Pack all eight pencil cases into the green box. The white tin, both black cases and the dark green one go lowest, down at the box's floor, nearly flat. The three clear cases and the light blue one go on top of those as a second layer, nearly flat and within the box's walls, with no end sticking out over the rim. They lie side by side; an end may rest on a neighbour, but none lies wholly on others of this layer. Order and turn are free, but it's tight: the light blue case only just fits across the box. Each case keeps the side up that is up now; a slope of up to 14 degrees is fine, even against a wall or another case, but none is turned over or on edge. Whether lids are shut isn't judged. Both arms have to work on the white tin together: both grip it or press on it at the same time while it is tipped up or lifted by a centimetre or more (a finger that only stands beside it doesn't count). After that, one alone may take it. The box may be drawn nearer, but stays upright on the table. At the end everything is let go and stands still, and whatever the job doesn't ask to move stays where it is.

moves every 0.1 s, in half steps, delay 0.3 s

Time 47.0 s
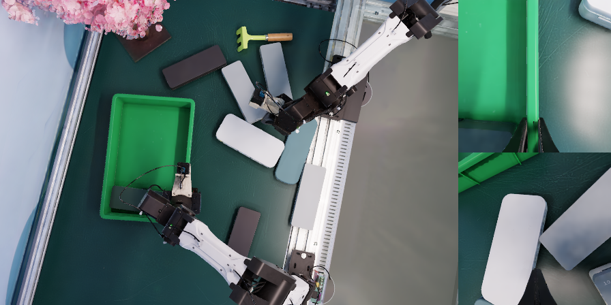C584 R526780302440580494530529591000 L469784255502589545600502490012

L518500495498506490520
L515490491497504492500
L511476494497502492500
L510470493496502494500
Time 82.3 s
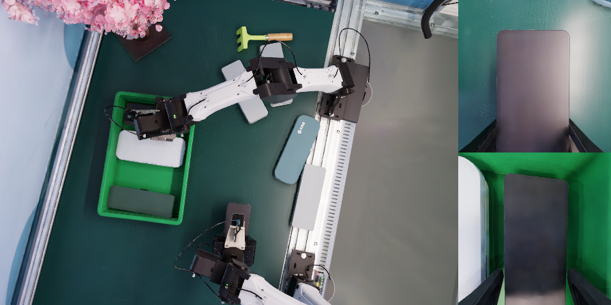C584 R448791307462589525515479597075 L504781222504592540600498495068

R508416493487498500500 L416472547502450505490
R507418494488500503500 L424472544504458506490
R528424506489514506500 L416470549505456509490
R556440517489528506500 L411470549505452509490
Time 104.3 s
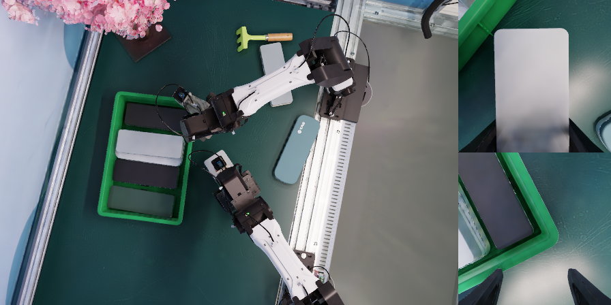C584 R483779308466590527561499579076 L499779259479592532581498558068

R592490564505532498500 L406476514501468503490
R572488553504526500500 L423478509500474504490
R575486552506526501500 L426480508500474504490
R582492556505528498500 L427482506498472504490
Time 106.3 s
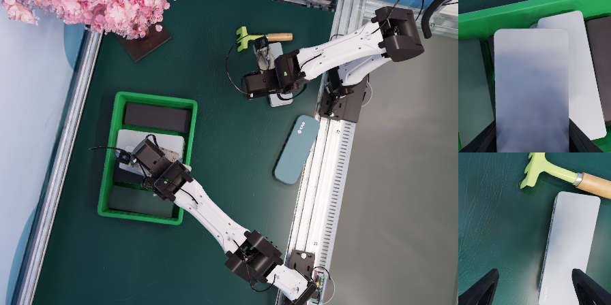C584 R527779337484591538595504530086 L447775270463592514530497595068

R550508525507516490500 L471492487497480503490
R551508523507516490500 L471494487497480503490
R552508522507516490500 L474496486495480502490
R552508522506514492500 L474496484495480502490
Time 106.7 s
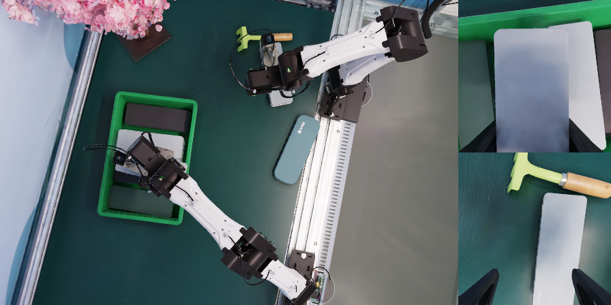C584 R530780339487591539597504525086 L444775270462592511523498597068

R546504519506512492500 L480494482495484502490
R541502517506508492500 L485494480495488502490
R535500514506506492500 L489492482495492502490
R534500513506504492500 L486490483496494505490
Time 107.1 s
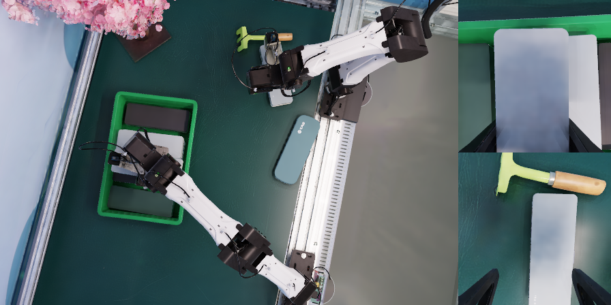C584 R532781340489591539598504519086 L442776271462592508516498599068

R534500513506504492500 L485492484496496505490
R534500513507502490500 L485492484496496505490
R530500512506502492500 L488492488497496503490
R522500510505502494500 L493494492
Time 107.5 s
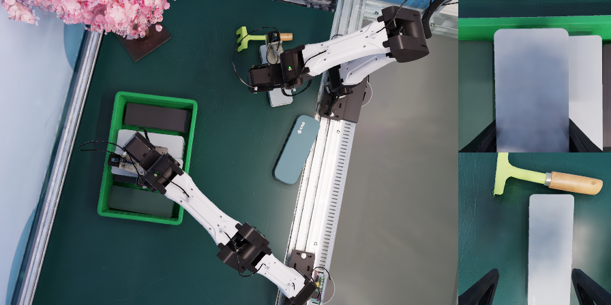C584 R533781340490591539598504518086 L442776270462592507514498599068

R513500506 L497498497
R505500504
L502504501
hold
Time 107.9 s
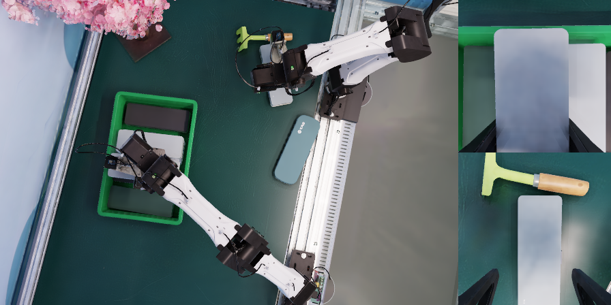C584 R537781342493591541599500517086 L440774268460592505512500599068

hold
hold
L501496503
L501496503
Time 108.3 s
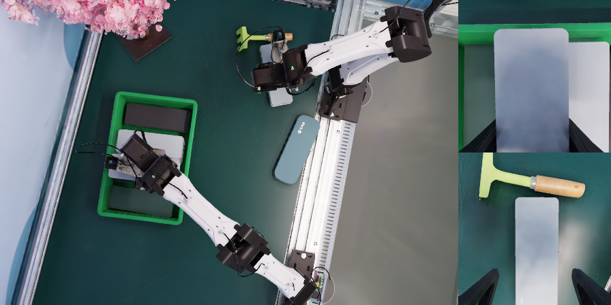C584 R537781342494591542599499517086 L441775268461592504512500599068

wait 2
L497510501501500503490
L491522500503500503490
L492538498
L495548496
L495544496
L494534499
L493522501505500504490
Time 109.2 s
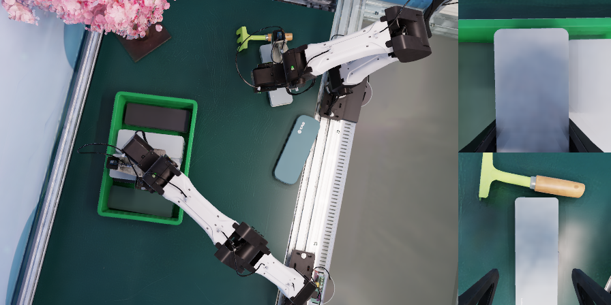C584 R537781342494591542599499516086 L441781268462592504512501599068

L493514501505500504490
L494508499
L499508497
L501504494500500500514
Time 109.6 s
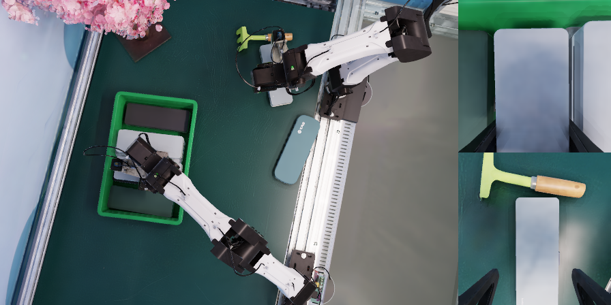C584 R537781342493591542599500516086 L441787268461592504512501599068

L501500494500500500508
L503488493
L503476493
L503454493
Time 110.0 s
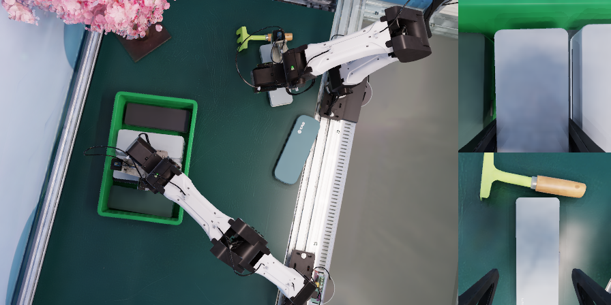C584 R537781342493591542599500516086 L440787268460592505512500599078

L501432494
L510430498502514501500
L526444496499526497500
L559464496498540495500
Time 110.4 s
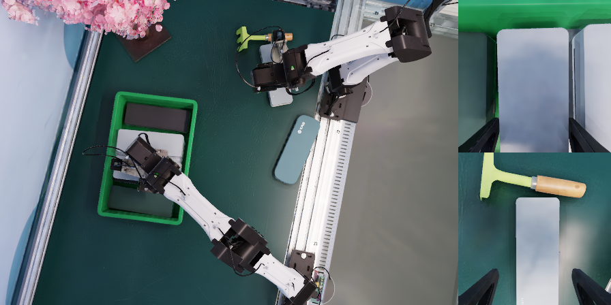C584 R537781342493591542599500516086 L440783268460591505512500599076

L581468502498550495500
L595466513502556496500
L594460530508558502500
L574464536509548504500
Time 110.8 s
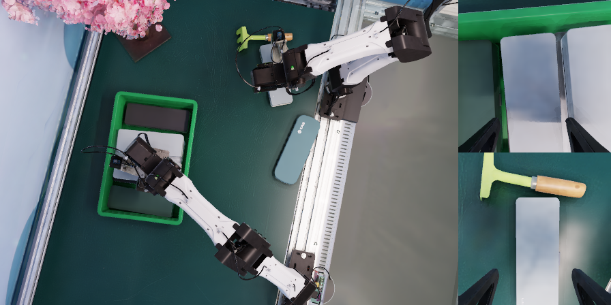C584 R537781342493591542599500516086 L445781265464593506523503597076

L576470535509546504500
L578474532510546502500
L578480523508542502500
L579476523508542502500
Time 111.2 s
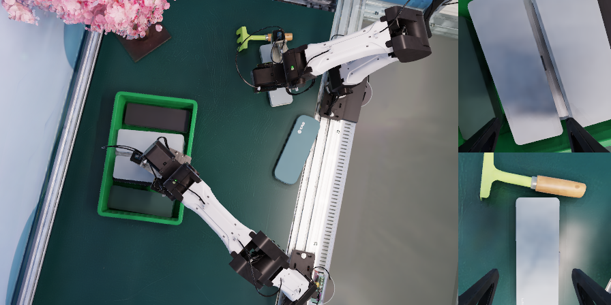C584 R537781342493591542599500516086 L458779269467593514544502590076

L584474528510544502500
L584478528508542502500
L589480526508544502500
L592480525508544502500
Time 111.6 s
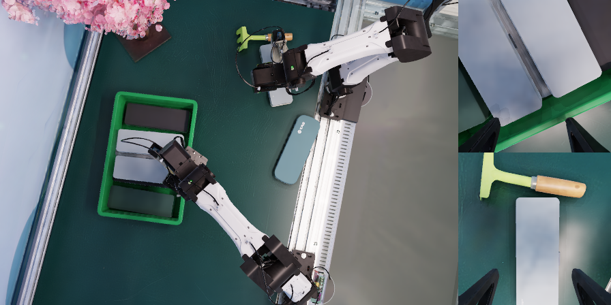C584 R537781342493591542599500516086 L469779270471594519559502580076

L587482520507542499500
L592482520507542499506
L594482521509544500506
L592486516507542499500
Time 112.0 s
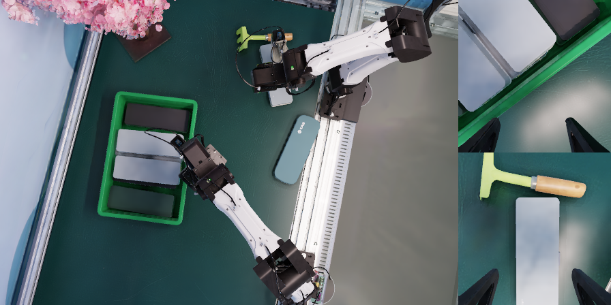C584 R537781342493591542599500516086 L482779272476594523573502568076

L595486518507542499500
L596486520507544499500
L592488516507540499500
L596488516507542499505
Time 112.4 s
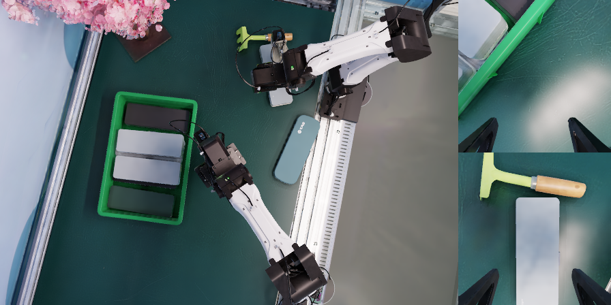C584 R537781342493591542599500516086 L495779275481594527584502554081

L597488514505542498505
L591488513505540498500
L595490513506542496500
L598494508504544495500
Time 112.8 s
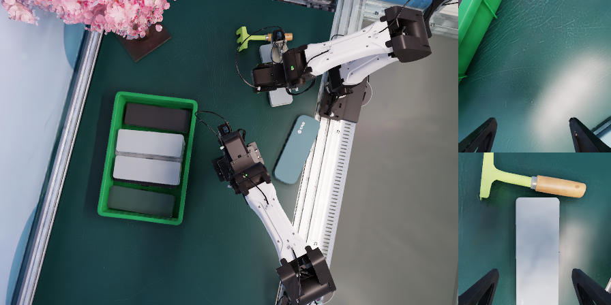C584 R537781342493591542599500516086 L508779277486595529593502537085

L591494504504540495500
L594492506506542496505
L597494505506544496505
L586492504506540496500
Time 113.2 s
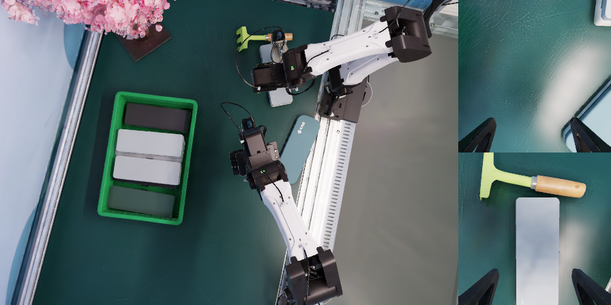C584 R537781342493591542599500516086 L521779280492595531598502519085

R497516503499498502500 L591494507504544495500
R494532504500498504500 L590494506504544495500
R491536505 L580496504504540495500
R487536500499498506500 L573498503503538495500
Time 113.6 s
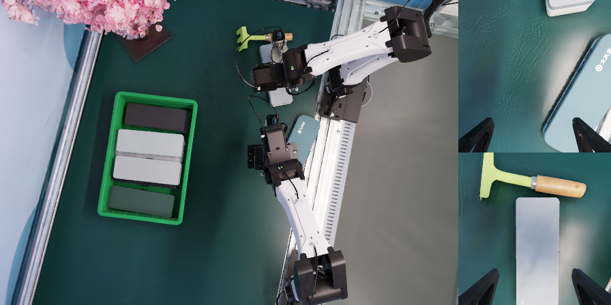C584 R537781342493591542599500516086 L534780282498595531600501501089

R482530501498498508500 L565500503503534495500
R487530500499498506500 L558502503503532495500
R488526501 L552502502503530495500
R487518499 L543502502501524494500
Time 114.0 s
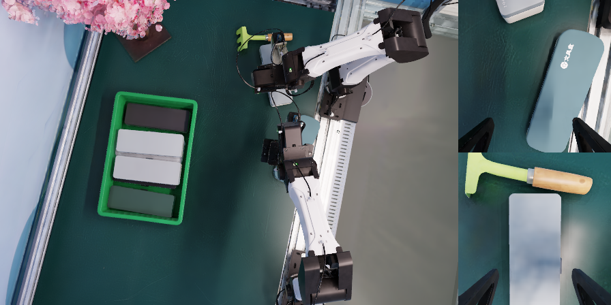C584 R537788343493591542599500516086 L544780283503595531599502484089

R489512499 L539506502501524494500
R494512499 L534508503501524494500
R497514501500500500500 L534508503500526496500
R502516501 L536506503501528494500
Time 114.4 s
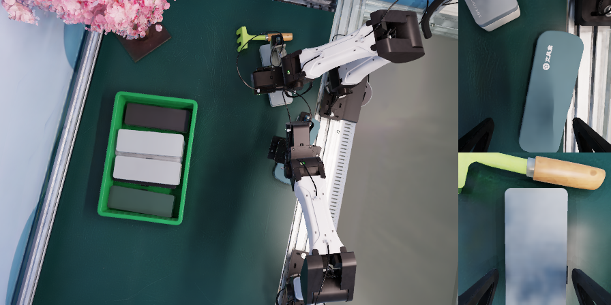C584 R537792343493591542599500517086 L548780283506595531597502475089

R500514500 L538506504501528494500
R500510500500498500500 L535504501501526494500
R497506501 L529504500501520494500
R496502500 L523500497501514494500
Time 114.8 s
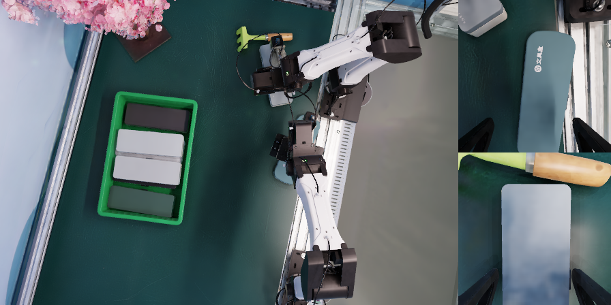C584 R537794343494591542599499516086 L551782284508595530594502467089

L521500498501512494500
L519500498501510494500
L519500498501510494500
L516500499501508494500
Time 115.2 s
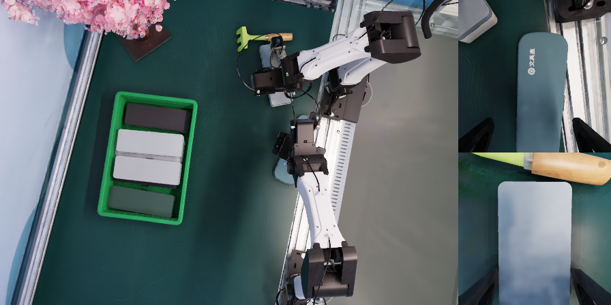C584 R537795343494591542599499517086 L552782284509595529593502463089

L512500499500506496500
L507500499
hold
hold
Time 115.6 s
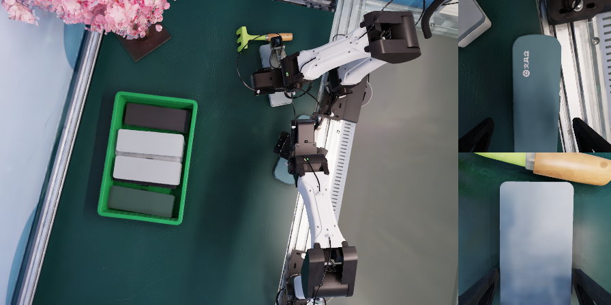C584 R537795343493591542598500517086 L554782284513595529591500459089

hold
hold
hold
L500520504502498501500
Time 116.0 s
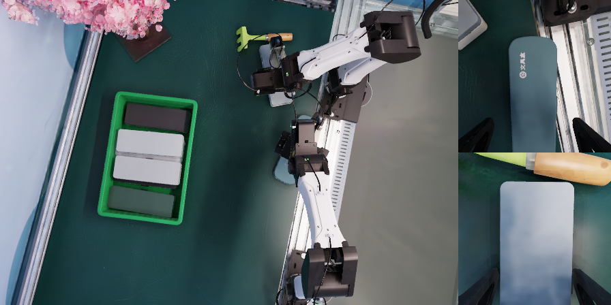C584 R537795343493591542598500517086 L554783285514595530591500458089

L499538511504500500500
L499538511
L499546502
L500544500
L501542498
L501540498
L501528498
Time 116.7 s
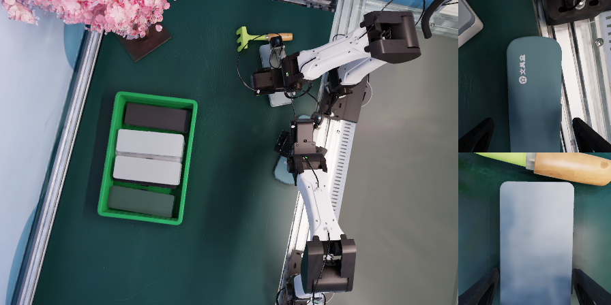C584 R537795343493591542598500517086 L554787285514594530591500458089

L499524497500498500500
L501524494
L501528489
L500532487496500500500
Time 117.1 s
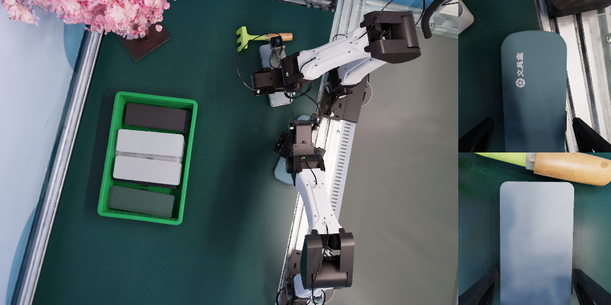C584 R537795343493591542598500517086 L555791286514594531591500458089

L500532487
L499526488
L498518490
L500512491
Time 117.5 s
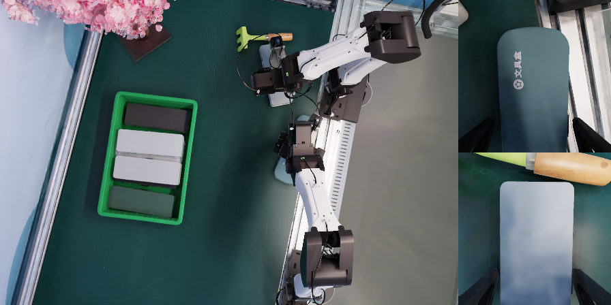C584 R537795343493591542598500517086 L555794285514595529591500458089

L499512493
L500512491
L500512491
L500510491
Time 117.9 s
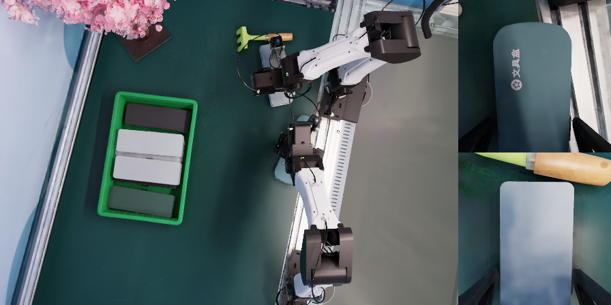C584 R537795343493591542598499517086 L555795285514594530591500458089

L498506495
hold
hold
hold
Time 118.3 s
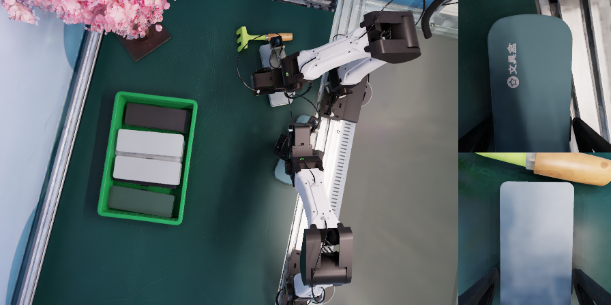C584 R537795343493591542598499517086 L555796284514595529591499458089

L500500500500498500476
L500502500500498500476
L500500500500498500487
L498500499497500501492
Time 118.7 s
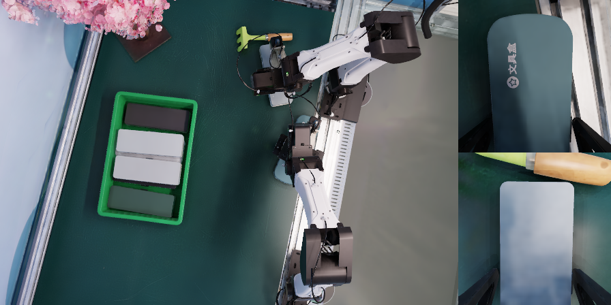C584 R537795343493591542598499517086 L555796284514595529591499458079

L498484499498500499492
L498468499500500500492
L500444500498498499490
L501420498500496500490
R500500500500500500472 L482410496502482501490
R500502500500500500472 L462404496506466501490
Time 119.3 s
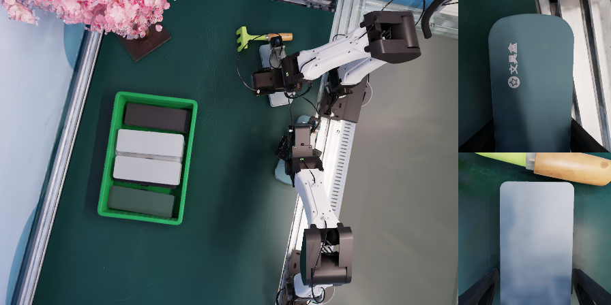C584 R537795343493591542598499517086 L555796284514595528591499458075

R500500500500500500484 L437414493505454503490
R500500500500500500490 L413428488505448503490
R500500500500500500490 L426442492505458503490
R500486500500500500490 L425448490507460503490
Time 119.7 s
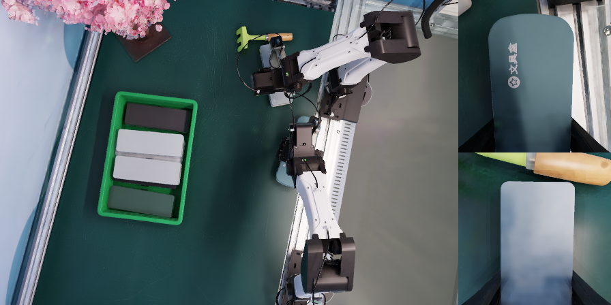C584 R537795343493591542598500517068 L552788282512595527594497467075

R500474500 L425450485505460503490
R500468500 L425454485505464503490
R496448500 L417456479505462504490
R490434498501496503490 L416458477505462504490
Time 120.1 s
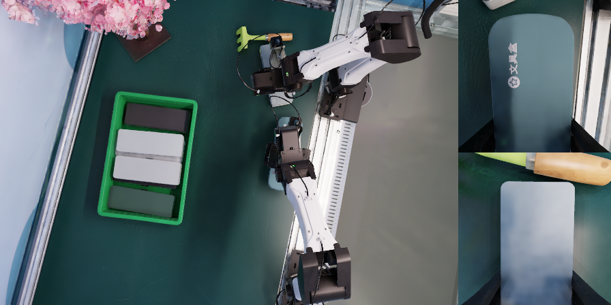C584 R538795343494591542598499517068 L541784280507595529599497486075

R490432498 L421458477505464504490
R476438491500484500490 L414456476505462504490
R459446483501474498490 L411458472505462504490
R447452480501466498490 L414458476505462504490
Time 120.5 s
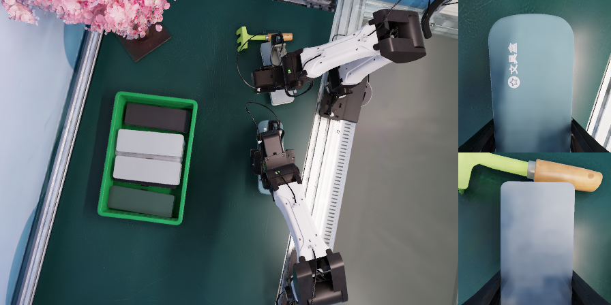C584 R536787343492591541598501517068 L529782277501595530600498505075

R432460471501462498490 L411454479506464505490
R423468467501460498490 L414450482508464506490
R413468460501460498490 L409448487510464507490
R433474469501470503490 L431452492509472509490
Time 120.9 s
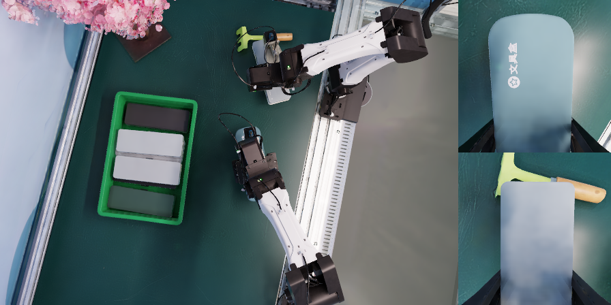C584 R530781341488591540596500528068 L517782271497596527597497522075

R427474468500470504490 L431454492507474508490
R424474465500470504490 L427458491506472507490
R405472458500466504490 L412458486506466507490
R422474464499472506490 L426466488504472506490
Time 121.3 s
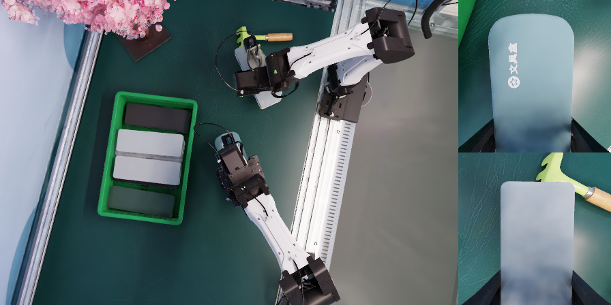C584 R520779337484591538591498542068 L506780269492596528593498536075

R422476464499472506490 L430478485500472504490
R419476461499470506490 L429482483499472502490
R405476454500466504490 L413480480500466504490
R422478460499472506490 L426478484500472504490
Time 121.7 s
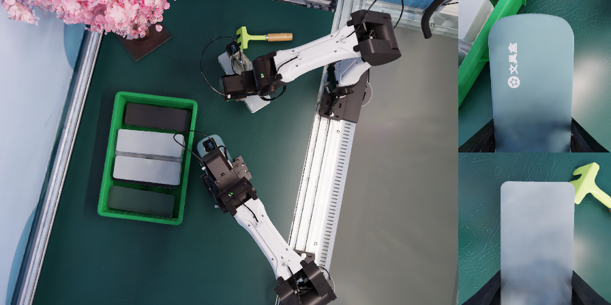C584 R509777332480591536584497555068 L495776266487595528587498549075

R422478460499472506490 L429476483500472504490
R418478458497470505490 L429478483500470504490
R403476453497466505490 L415478479500466504490
R424480460497472505490 L428480480500470504490
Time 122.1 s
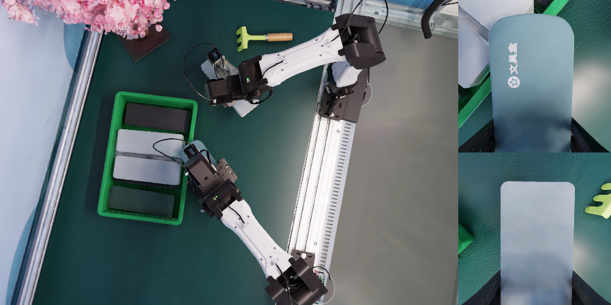C584 R499776329477591534577496563068 L486776264484595526581498559075

R424480459499472506490 L428480480500470504490
R419482456499470506490 L429480478500470504490
R403480448499466506490 L416478477500466504490
R424482459497470505490 L430480479500472504490
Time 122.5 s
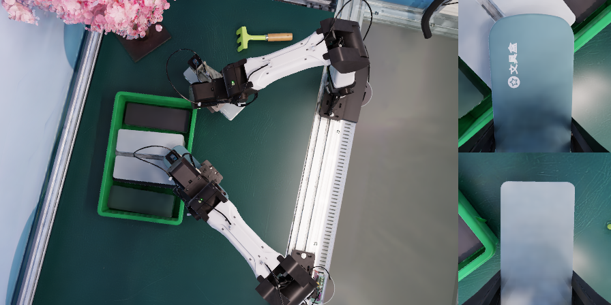C584 R488775324473592530569497572068 L476776261480595523572498569075

R427482458498470504490 L431480477498470504490
R423484456498468504490 L434482476498468504490
R406484450500464504490 L421482475498464504490
R429488458498470504490 L435484474497470505490
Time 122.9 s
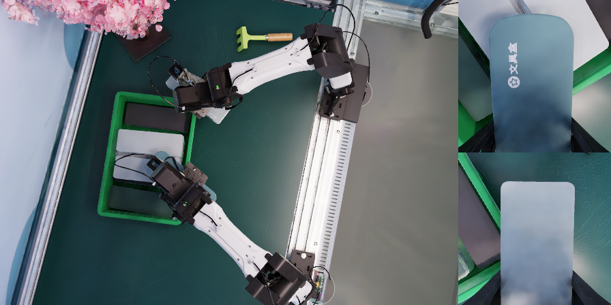C584 R477774320469592526560497580068 L466775258477595521562498578075

R433488458499468502490 L432484471497468505490
R428488456499466502490 L432484471497466503490
R416488453498464504490 L422484473498464504490
R423492456498466504490 L424488469498462504490
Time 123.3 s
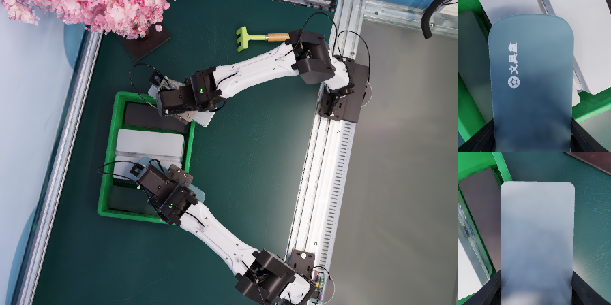C584 R466774316466592521549498587068 L456775256475595517551498586075

R441496462499468502490 L438490467497464503490
R452496467499472502490 L449490472497468503490
R459492470499474502490 L456488475497472503490
R467492476499480502490 L466486478497478503490
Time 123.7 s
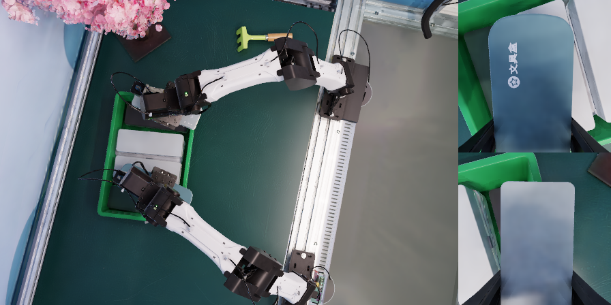C584 R454774311463591516536498593068 L446776254472595514537497593075

R471494478498482504490 L471488478497478503490
R473496481498482504490 L474490479496478505490
R473498481498482504490 L473492481496476505490
R472498480498482504490 L472492480496476505490
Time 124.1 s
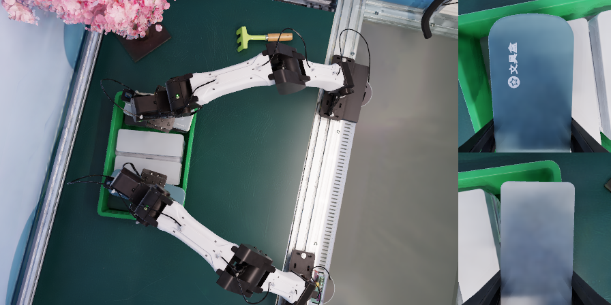C584 R450774308462592512527498596068 L441776252472595511528497596075

R470498479497482505490 L470492479496476505490
R472496480497482505490 L470490479496476505490
R477494483497486505490 L476488480496480505490
R480492486497492505490 L482486481497486505490
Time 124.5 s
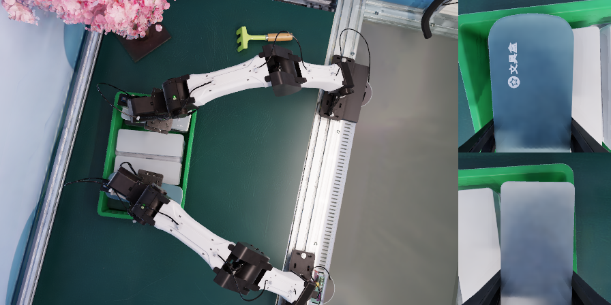C584 R448776306462592510520498598068 L439777252471595508521498598075

R483490490497494505490 L487486481496490505490
R484490491497496507490 L486486483496492505490
R484490491497496507490 L488486483496492505490
R484490491497496507490 L487486485498494504490
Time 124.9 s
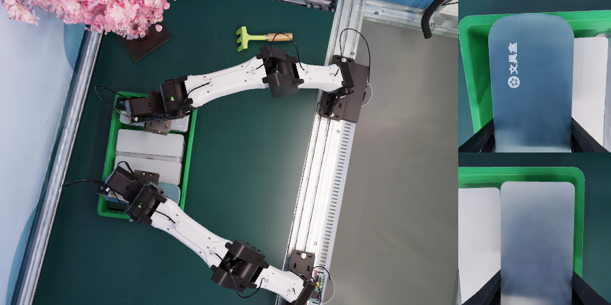C584 R447776306462592508516497599068 L438778252471595507516498599075

R484490492497498507490 L491490491
R485490493497498505490 L495494496
R487492494 L499496502
R491496496 L500498504
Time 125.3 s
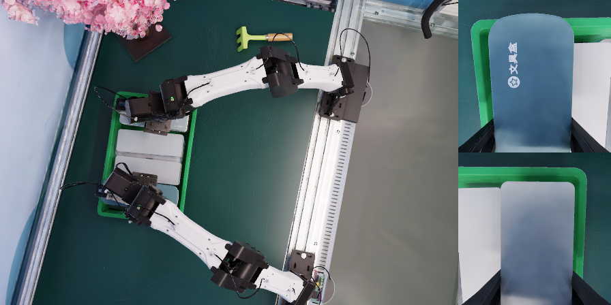C584 R446776305461592507514498599068 L436776249469595504513500599075

L500498504
hold
L503502503
L503502503
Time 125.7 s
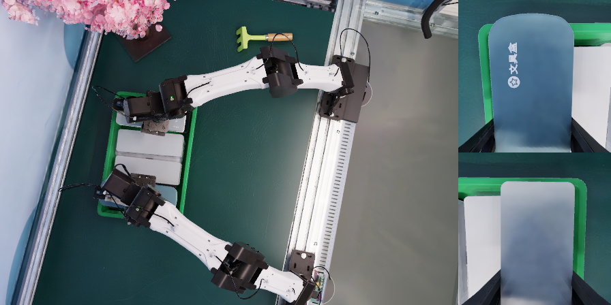C584 R445775304460591506514499599068 L436775249469595504512500599075

L501504503
L501502503
L501502503
L501502503
